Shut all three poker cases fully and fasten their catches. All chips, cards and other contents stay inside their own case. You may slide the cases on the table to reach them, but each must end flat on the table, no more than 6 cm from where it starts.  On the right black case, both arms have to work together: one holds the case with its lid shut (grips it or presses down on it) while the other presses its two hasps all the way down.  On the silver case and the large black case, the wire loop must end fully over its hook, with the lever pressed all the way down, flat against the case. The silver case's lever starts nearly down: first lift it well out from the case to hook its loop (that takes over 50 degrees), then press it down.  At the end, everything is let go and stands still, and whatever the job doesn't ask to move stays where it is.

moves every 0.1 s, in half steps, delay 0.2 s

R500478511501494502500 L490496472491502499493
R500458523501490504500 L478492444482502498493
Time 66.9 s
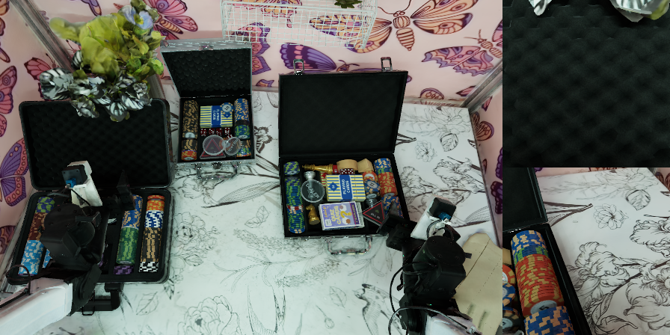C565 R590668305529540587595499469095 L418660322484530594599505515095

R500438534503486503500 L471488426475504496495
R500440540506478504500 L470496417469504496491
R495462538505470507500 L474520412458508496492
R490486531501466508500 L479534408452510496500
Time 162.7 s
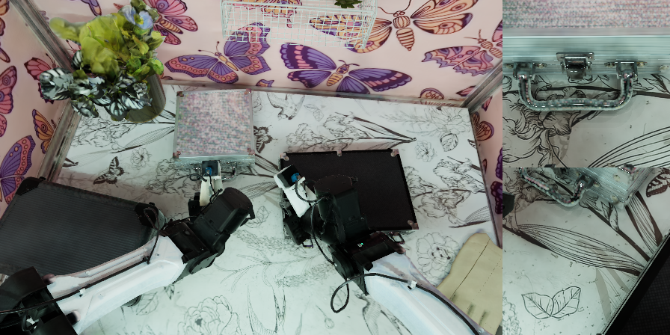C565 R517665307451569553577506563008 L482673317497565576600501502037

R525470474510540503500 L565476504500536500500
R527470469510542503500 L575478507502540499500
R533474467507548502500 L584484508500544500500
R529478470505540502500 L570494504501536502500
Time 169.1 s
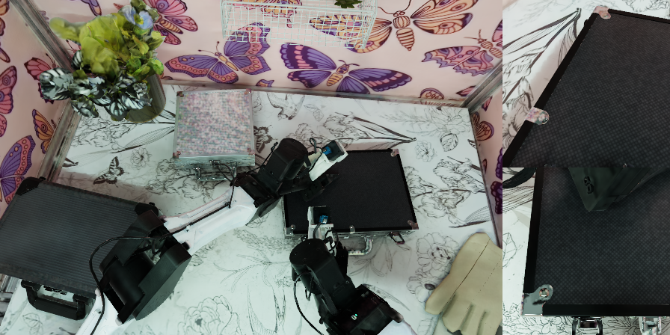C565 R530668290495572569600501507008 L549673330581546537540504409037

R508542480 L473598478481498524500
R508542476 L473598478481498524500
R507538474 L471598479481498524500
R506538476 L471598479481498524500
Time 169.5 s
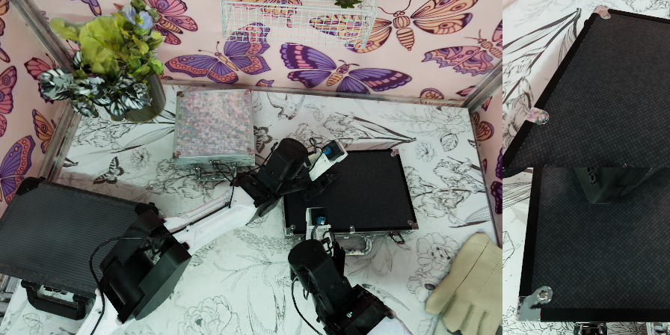C565 R530672290495572570600501506008 L549673330581546537540504409037

R504540482 L473600478481498524500
R506544487 L473600478481498524500
R507548491 L473598478481498524500
R507548491 L471598479481498524500
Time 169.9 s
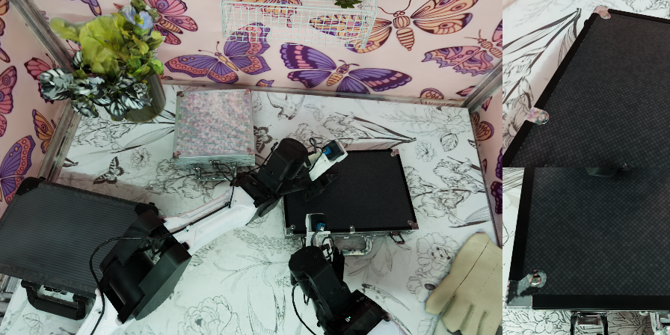C565 R530676289494571570600501507008 L549673330581546537540504409037

R507538491 L471600479481498524500
R509524490 L473600478481498524500
R510516488 L471598479481498524500
R510514488 L471600479481498524500
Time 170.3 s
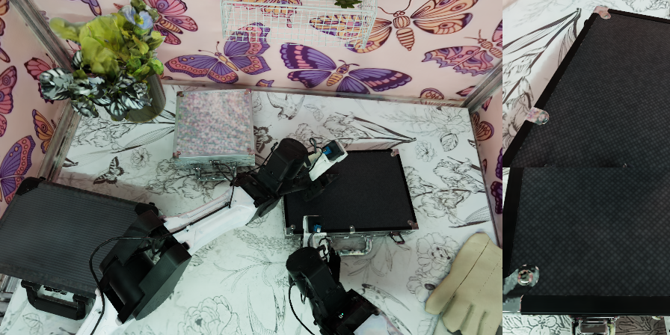C565 R530681289494572570600501507008 L549673330581546537540504409037

R510514486 L473598478481498524500
R510514486 L471598479481498524500
R510512488 L473598478481498524500
R508508493 L471598479481498524500
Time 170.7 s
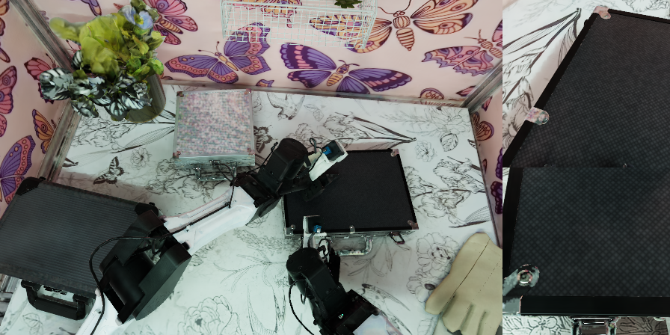C565 R530682289494571570600501507008 L549673330581546537540504409037

R505502496 L473600478481498524500
L473598478481498524500
L471598479481498524500
L471598479481498524500
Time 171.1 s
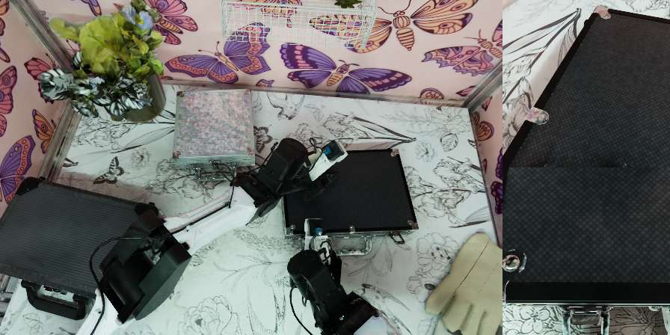C565 R531683288495572569600501507008 L549673330581546537540504409037

L471600479481498524500
L473598478481498524500
R501506504 L473598478481498524500
R502510506 L473598478481498524500
R502514510 L471600479481498524500
R501518515 L473600478481498524500
R500518517 L471598479481498524500
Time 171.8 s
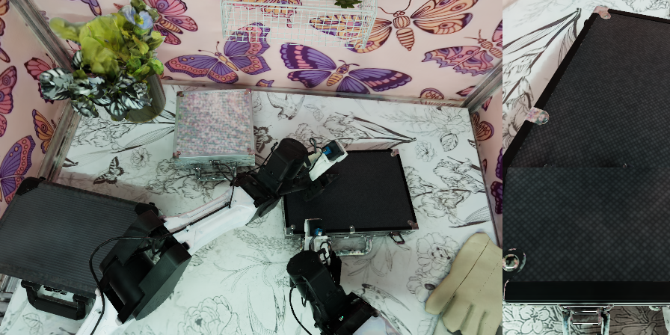C565 R531683288495572569600501506008 L549673330581546537540504409037

R500516517 L471598479481498524500
R500512517 L471600479481498524500
R499510522 L471600479481498524500
R500506523 L473598478481498524500
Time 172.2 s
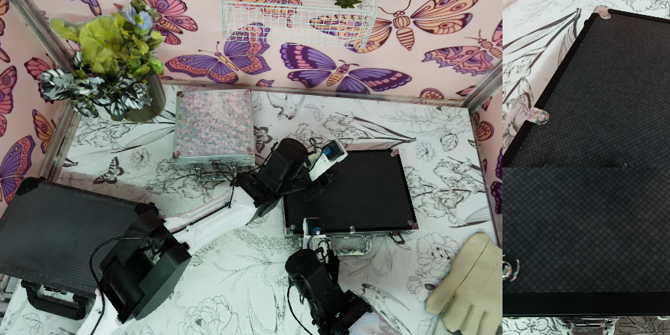C565 R531685289496571570600501506007 L549673330581546537540504409037

R498504530 L473600478481498524500
R499498532 L471598479481498524500
R496492531 L473600478479498525500
R491484527505498502500 L473600478479498525500
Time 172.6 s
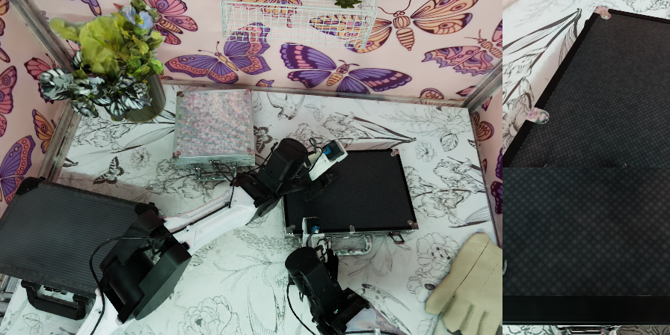C565 R531688290496573568600499506007 L549673330581545538540504409037

R486482526505496502500 L473600478479498525500
R486482526506496504500 L473598478479498525500
R486482526506496504500 L473600478479498525500
R486482524508498504500 L473600478479498525500
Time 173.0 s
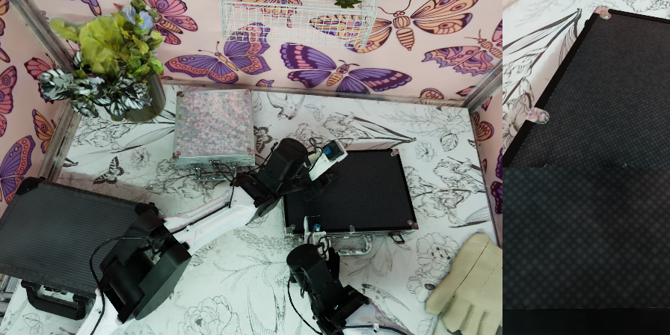C565 R532689290498574567600498505007 L549673330581545538540504409037

R487482524508498505500 L472598476479498525500
R489482521508500505500 L472600476479498525500
R489482521508500505500 L474600475479498525500
R489482521508500505500 L472598476479498525500
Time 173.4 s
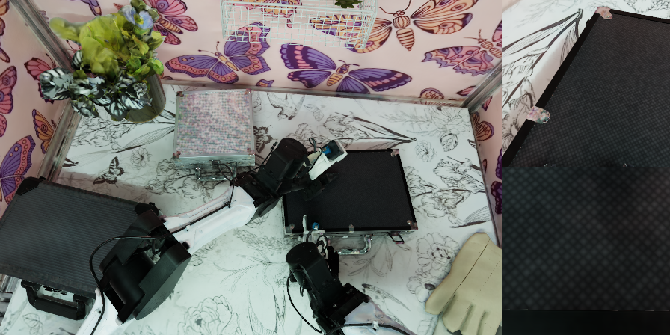C565 R532689291497575566600498507007 L549673330581545538541504409037

R494452489508500505500 L473598474479498525500
R501422457508500505500 L473600474479500523500
R531394463507500506500 L473600474479500523500
R564394472 L475600473479500523500
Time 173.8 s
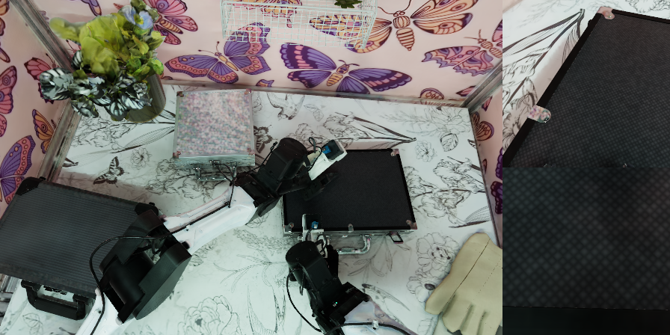C565 R532686291497574567600498507007 L549673330581545538541504409037

R607444478489502493500 L475600473479500525500
R621486475477498485500 L473600474479500525500
R621518469474490486500 L475600473479500523500
R615528466475484490500 L475600473479500523500
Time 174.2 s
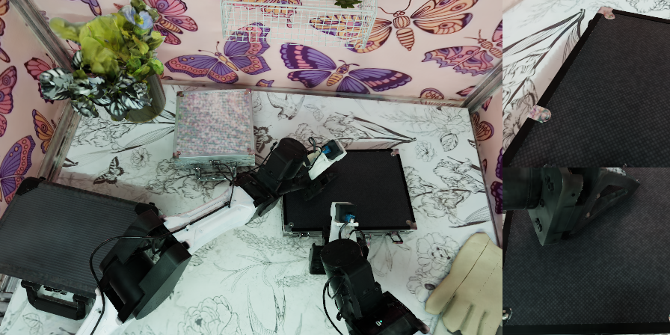C565 R542663294496564577600505501007 L549673331581545539541504409037

R608536469479480495500 L475600473479500523500
R600546465480478497500 L475600473479500523500
R592554466478476499500 L475600473479500525500
R585552469480474503500 L475600473479500525500
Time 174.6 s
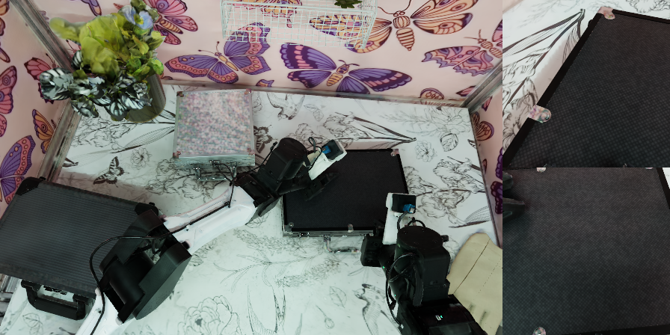C565 R568660296504565576600499495007 L549673331581545539541504409037

R537548474482474504500 L475598473479500523500
R490534478488474507500 L475600473479500523500
R458518485492474507500 L475600473479500523500
R462516484493480509500 L475600473479500523500
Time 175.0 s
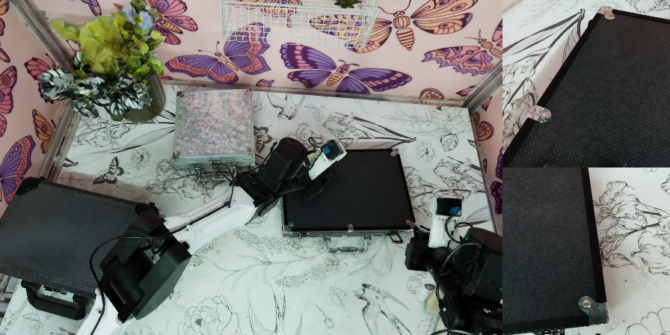C565 R587665294506569572600496495007 L549673331581545539541504409037

R467516485490486508500 L475600473479500523500
R470518483490490508500 L475600473479500525500
R477518483490492508500 L475600473479500525500
R484514485492496507500 L475598473479500523500
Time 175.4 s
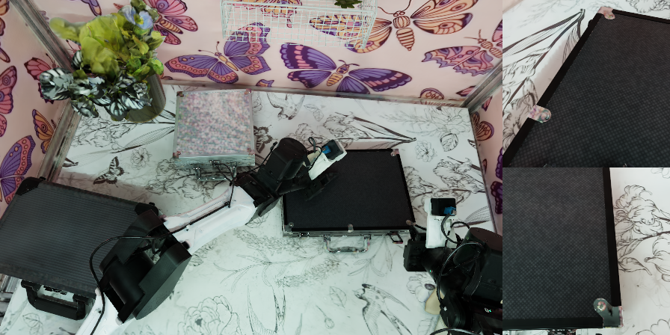C565 R585665294500569572600497503007 L549673331581545539541504409037

R490512489495498504500 L475600473479500523500
R495508491 L475600473479500523500
R498504494 L473600474479500525500
R501504496 L475600473479500525500
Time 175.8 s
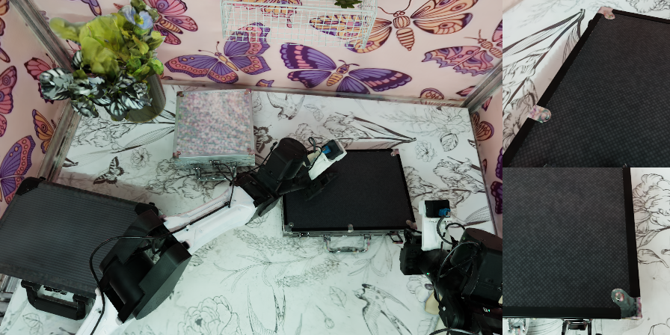C565 R582667292496572570600500506007 L549673331581545539541504409037

R501504496 L475600473479500523500
R501506496 L475600473479500523500
R501506496 L475600473479500523500
R501504497 L475600473479500523500
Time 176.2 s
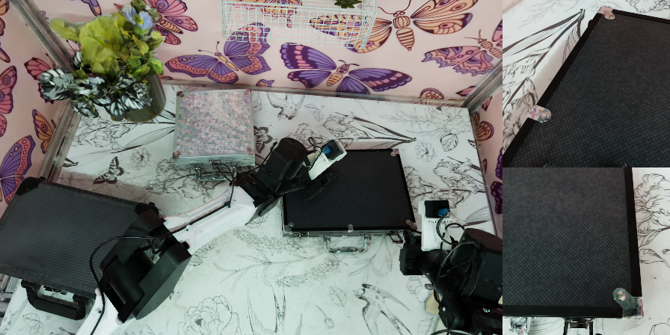C565 R582667292496572570600500506007 L549673331581545539541504409037

L475600473479500525500
L475600473479500525500
L475600473479500523500
L475598473479500523500
L475600473479500523500
L475600473479500525500
L475600473479500525500
L475600473479500523500
R495502504 L475598473479500523500
R489506504 L475600473479500523500
R491508503 L475600473479500523500
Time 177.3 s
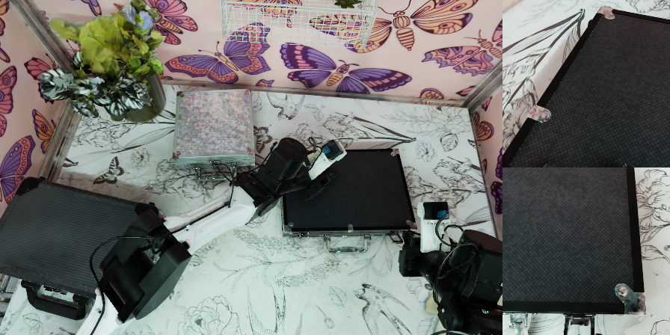C565 R582667292496572569600500506007 L549673331581545538541504409037

R496506501 L475600473479500525500
R503504501 L475600473479500525500
R503504501 L475600473479500523500
R503504501 L475600473479500523500
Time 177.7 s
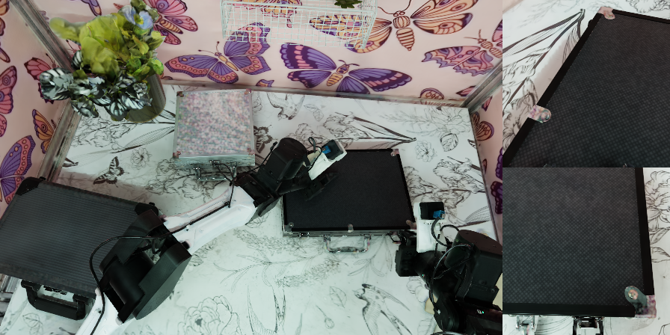C565 R580668292495571570600500507007 L549673331581545538541504409037

R502504499 L475600473479500523500
R500504500 L475600473479500525500
R500504500 L475600473479500525500
R500504500 L475600473479500523500
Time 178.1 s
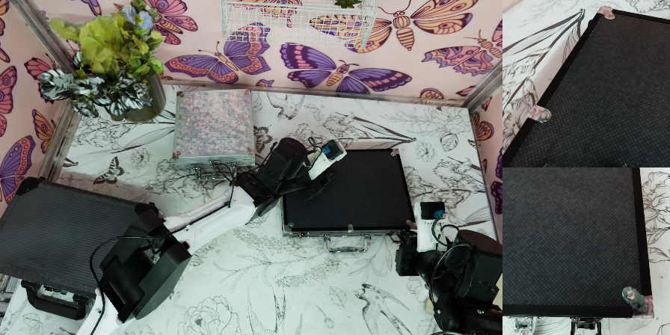C565 R581668292496571570600500506007 L549673331581545538541504409037

L475598473479500523500
L475600473479500523500
R500512500 L475600473479500525500
R500522500 L475600473479500525500
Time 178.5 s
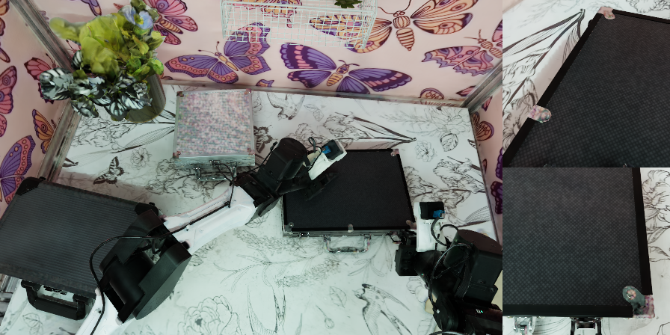C565 R581668292496572570600500505007 L549673331581545538541504409037

R501530497 L475600473479500523500
R501530496 L475600473479500523500
R502522495 L475600473479500523500
R504518492 L475600473479500525500
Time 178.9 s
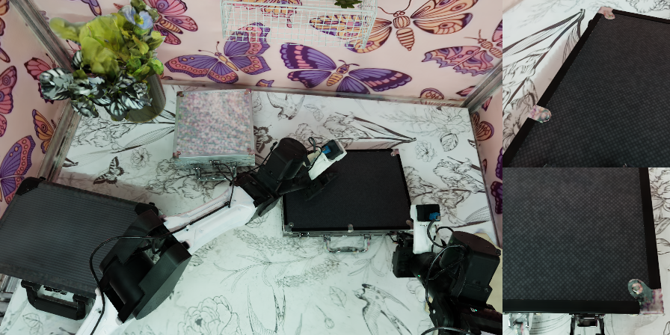C565 R580672291496573568600500505007 L549673331581545538541504409037

R503518490 L475600473479500525500
R502522489 L475600473479500523500
R502526495 L475600473479500523500
R503528501 L475600473479500523500
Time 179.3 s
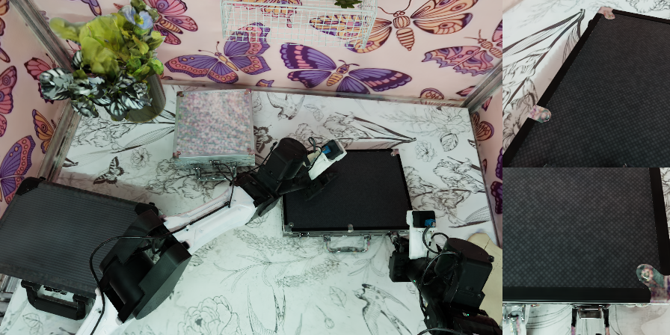C565 R580676290496572569600500505007 L549673331581545538541504409037

R502530506 L475600473479500525500
R503530509 L475600473479500525500
R503518508 L475600473479500523500
R502506506 L475600473479500523500
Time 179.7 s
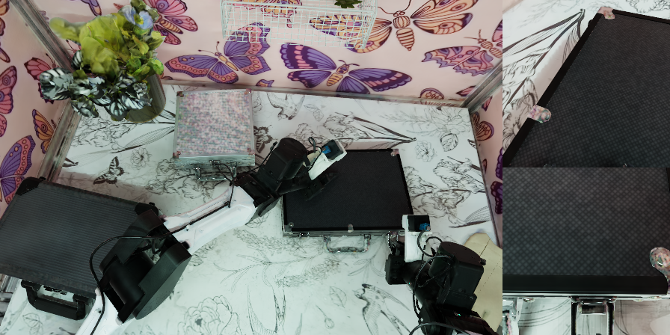C565 R580681289496573568600500505007 L549673331581545538541504409037

R502494506 L474600471479500525500
R504494505 L475598473479500523500
R503496503 L475600473479500523500
R503496501 L475600473479500525500
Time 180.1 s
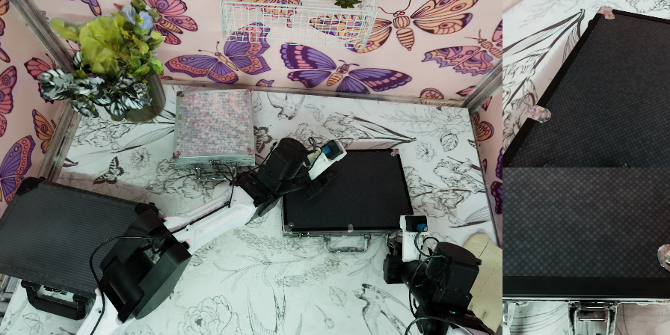C565 R580683290496572569600500505007 L549673331581545538541504409037

L475600473479500525500
L475600473479500523500
L475600473479500523500
L475600473479500525500
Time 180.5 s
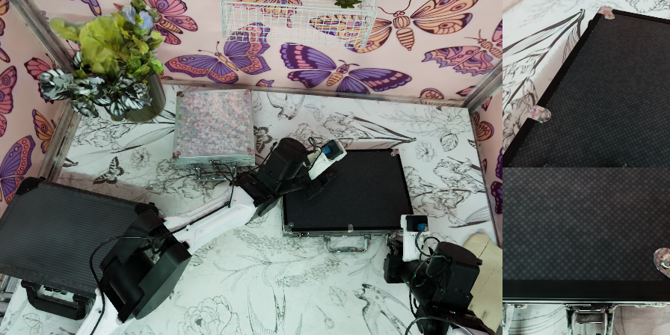C565 R581683290496572569600500505007 L549673331581545538541504409037

L475600473479500525500
L475600473479500523500
L475600473479500523500
L475600473479500523500
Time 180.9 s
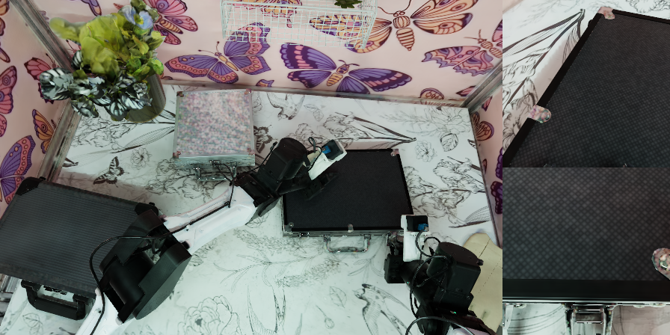C565 R581683290496572569600500506007 L549673331581545538541504409037

R499504504 L475600473479500525500
R498510507 L475600473479500525500
R500514511 L475600473479500523500
R498520513 L475600473479500523500
R499520515 L475598473479500525500
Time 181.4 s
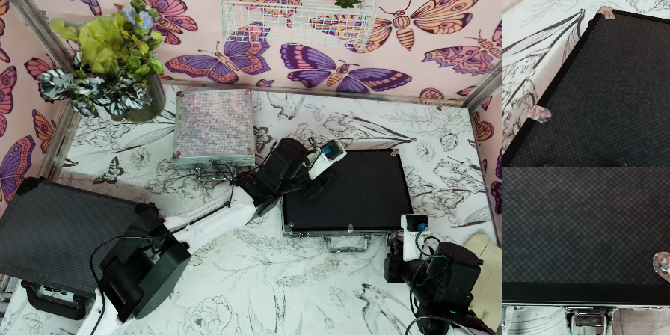C565 R581683291496571570600500506007 L549673331581545538541504409037

R499518515 L475600473479500525500
R500516513 L474600471479500523500
R500514517 L474600471479500523500
R499506522 L474600471479500523500
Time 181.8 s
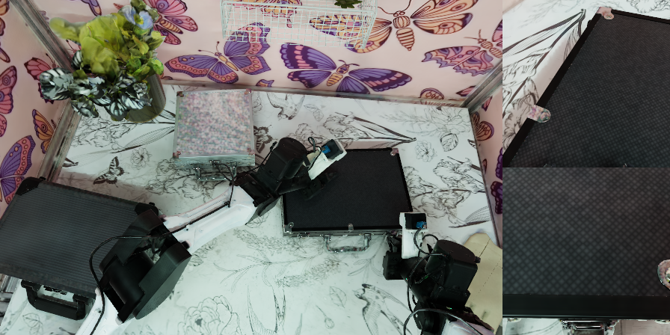C565 R581685292496571571600500506007 L549673331581545539541504409037

R500502528 L474600471479500525500
R500496530 L474600471477500525500
R500492530 L474600471477500525500
R501486527506504498500 L474600471477500525500
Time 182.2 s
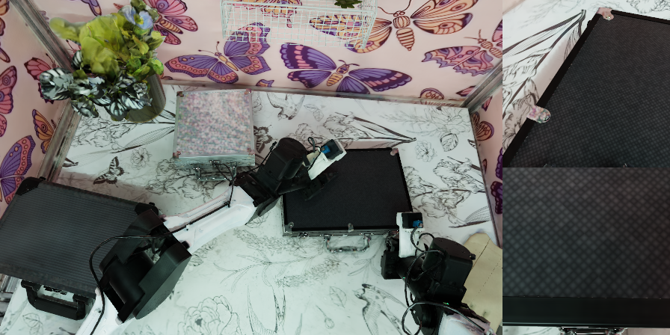C565 R580688293495573568600501507007 L549673331581545539541504409037

R503484526506504498500 L474600471477500525500
R503484526506504498500 L474600471477500525500
R503484526506504500500 L474600471477500525500
R503484526506504500500 L476600470477500525500
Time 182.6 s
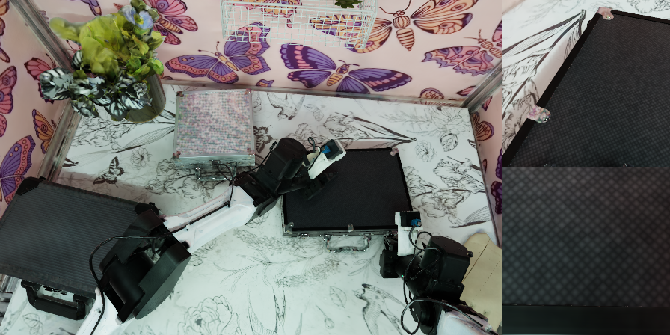C565 R580688293495574567600501506007 L549673331581545539541505409037

R503482525508502499500 L476600470477500525500
R503482525509502497500 L474600471477500525500
R502482523509502497500 L474600471477500525500
R504482522510500498500 L474600471477500525500
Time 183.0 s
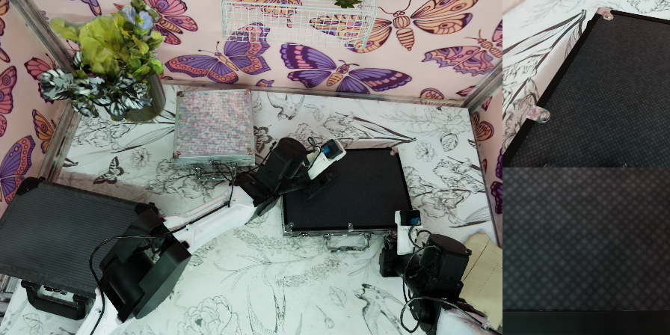C565 R580689293496575566600501505007 L549673331581545539541505409037

R504482522510500498500 L474600471477500525500
R501482521510500498500 L474600471477500525500
R501482521510500498500 L474600471477500525500
R503482520508500499500 L474600471477500525500
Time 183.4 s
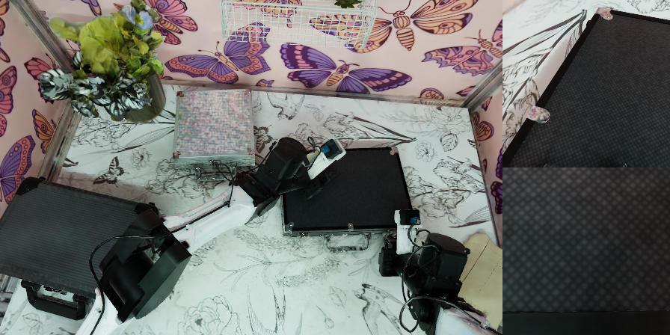C565 R580689293497575566600501504007 L548673331581545539541505409037

R503482520510498498500 L474600471477500525500
R502458487510498498500 L474568471477500525500
R502434452510498498500 L474536471477500525500
R481412430513498500512 L474506471477500525500
R459420411509498501512 L474476469479498523500
R432460395495498504520 L460448461482490520505
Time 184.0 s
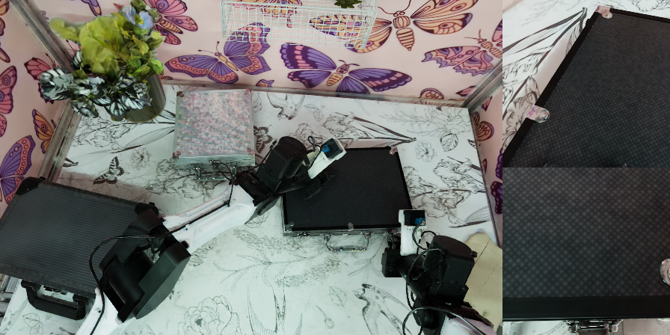C565 R581680293498569572600499504010 L548673331580547538541504409037

R418496387482500509514 L449418459488480513505
R423506390477506508521 L432412453494466507506
R436506394479510506515 L426402450499456498500
R448502400479516501521 L430394453507450491505
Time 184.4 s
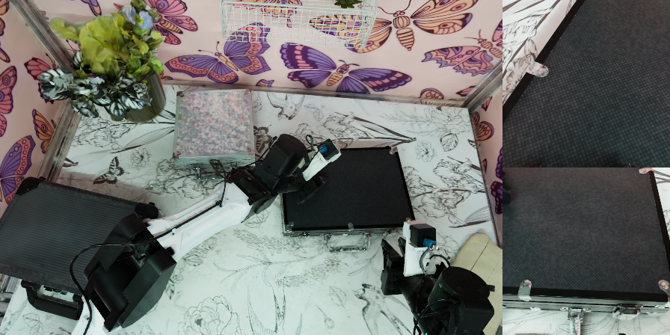C565 R568658285492555583599498511035 L540673326570561537546500411042

R458488409484520497514 L433388463512446485500
R492498437485524495508 L435384473517444481505
R531522461484528491500 L434382477518442479500
R554540478483530489500 L432384478520440478505
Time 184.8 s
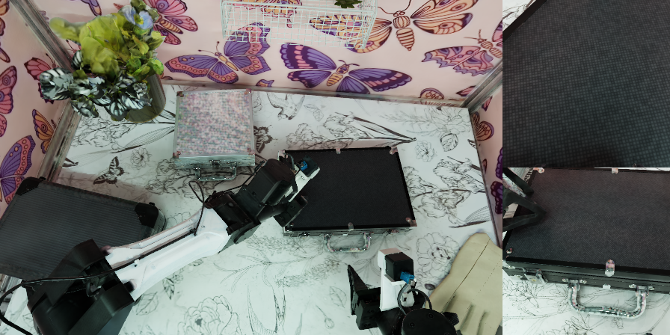C565 R550650272483553583598503518059 L526671314556568547564501423048

R544538482486520490500 L430386477520440478500
R532532484488514491500 L428392473520440480506
R527528486490510491500 L423398471517438481500
R521526488491506493500 L416408467515438484505
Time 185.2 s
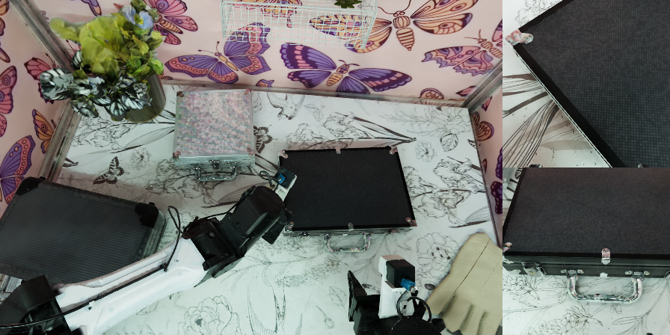C565 R553650270490556583599503510060 L513664307541567562581505441054

R514522491492504495500 L410416463513438484500
R508518493494502496500 L432430478512452485500
R501514496 L459440494510468486500
R499510496 L480450503510480486500
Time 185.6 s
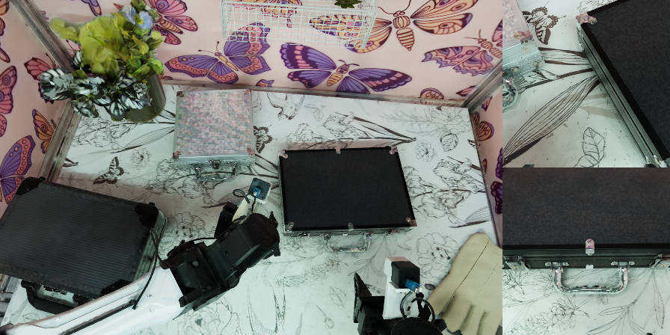C565 R556652269495558581600501505060 L502658300524564573593506464059

R497504499 L492452503510488486500
L499450503510490486500
L501450504510492486500
L503454503510496486500
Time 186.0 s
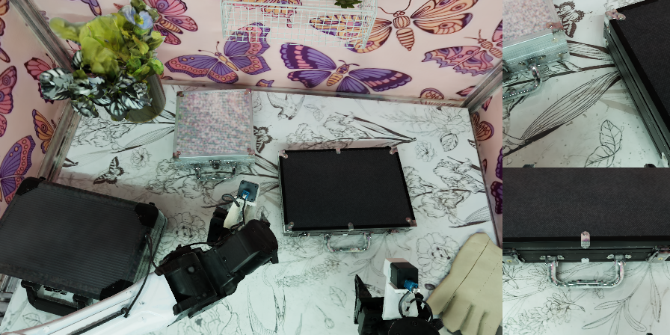C565 R556654268497560580600500504060 L498657300518563575596506472059

L505462502509498488500
L506476504505500492500
L508488504
L507496502
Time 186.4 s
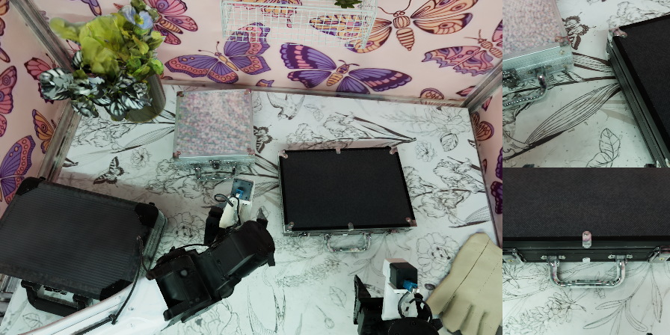C565 R556654268496559580600500505060 L497652300518560578597503475059

L507498502
L505498502
L504500501
hold
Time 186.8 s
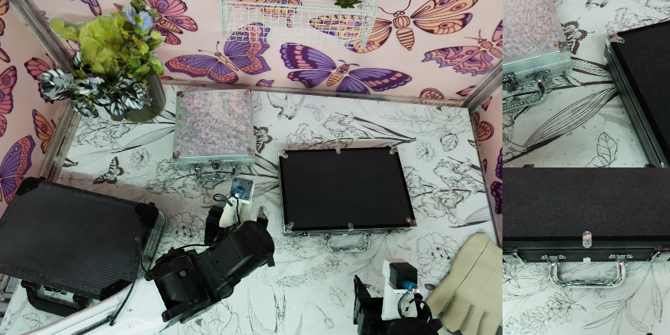C565 R556654268496560580600500505060 L498651300519559579597502475059

hold
hold
hold
hold
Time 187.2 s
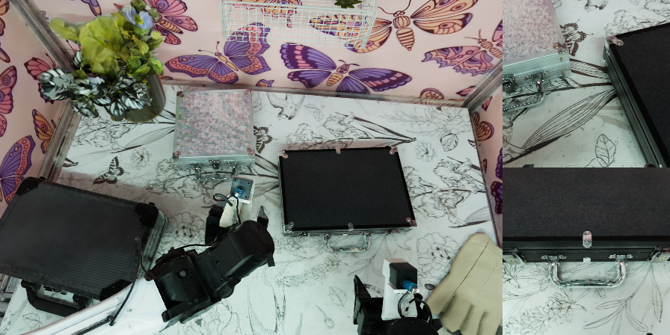C565 R556654268496560580600500505060 L498650300519558579597501475059

hold
hold
hold
hold
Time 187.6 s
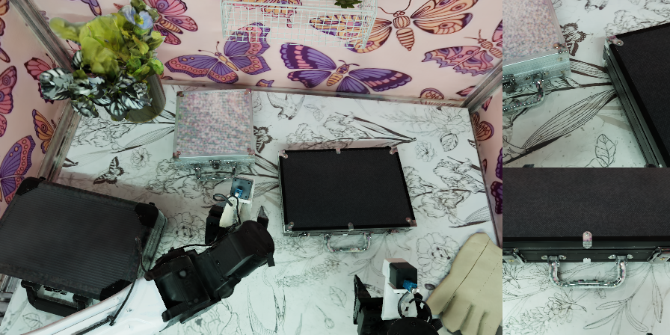C565 R556654268496559580600500505060 L498650300519558579597501475059

hold
hold
hold
hold
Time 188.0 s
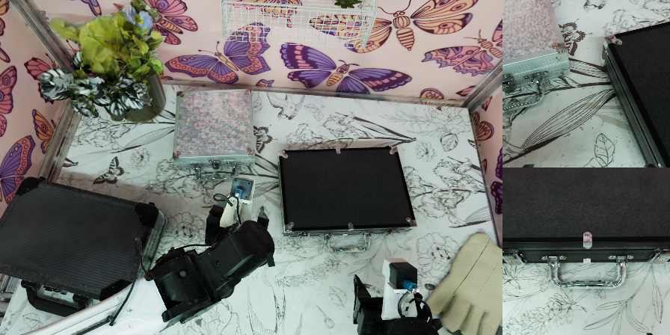C565 R556654268496559580600500505060 L498650300520559579597501475059

done
